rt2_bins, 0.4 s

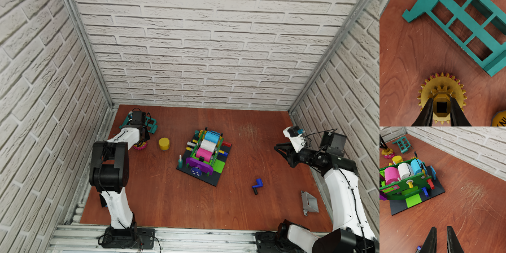R 305 -284 251, 64 54 -54, 64 -76 0, 15. L 450 343 67, 46 22 -86, 42 -91 0, 21. Camera -111 93 905, 61 -2 -79, 2 -100 4

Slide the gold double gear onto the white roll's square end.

0 128 128 128 128 128 128 215 128 128 148 128 128 128 228
